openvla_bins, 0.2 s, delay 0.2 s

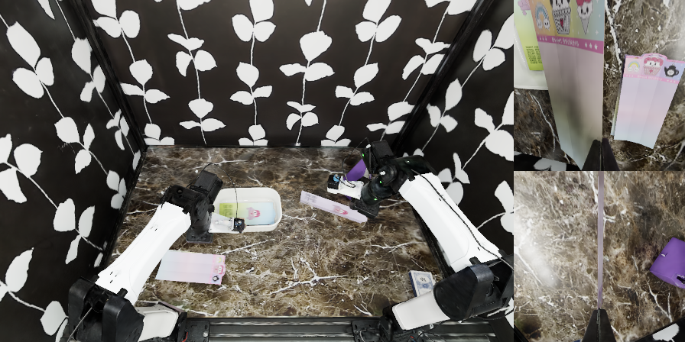R 288 107 783, -16 46 87, 40 -77 49, 0. L -152 177 779, -2 46 89, -2 89 -46, 3. Camera 878, 2 -64 -77

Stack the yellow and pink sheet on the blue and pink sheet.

128 128 128 128 128 128 0 116 139 121 131 129 128 0
